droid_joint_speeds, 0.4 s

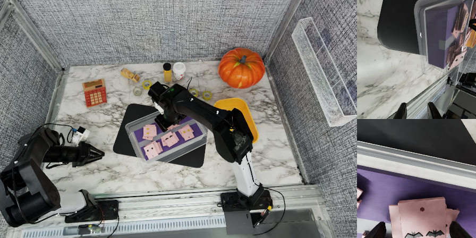R joints 42 121 103 -65 1 7, 327 -17 81, 9 6 -99, 57 -82 0, 67. L joints 26 83 46 -73 47 25, 194 266 101, 12 -76 -64, 12 -63 77, 24. Camera -87 -25 889, 47 -3 -88, -6 -100 0

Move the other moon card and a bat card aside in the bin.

[0.00, 0.00, -0.03, 0.03, 0.00, 0.00, 0.27, 0.00, 0.00, 0.00, 0.00, 0.00, 0.00, 0.73]
